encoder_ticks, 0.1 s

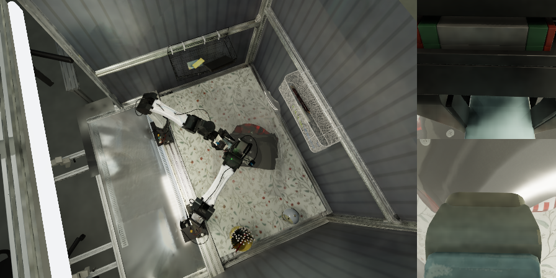R joints 34 104 105 -63 -8 93, 344 -35 228, 29 39 -87, -76 -46 -46, 32. L joints -43 80 56 2 2 31, 324 -4 239, 65 -66 -38, -75 -47 -47, 63. Camera 103 -252 1375, 11 27 -96, 93 -37 0
2439,3226,3242,1326,1955,3104,32,1557,2954,2682,2072,2072,2405,63

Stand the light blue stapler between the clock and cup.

2439,3224,3243,1335,1955,3104,0,1558,2889,2658,2010,2072,2409,64
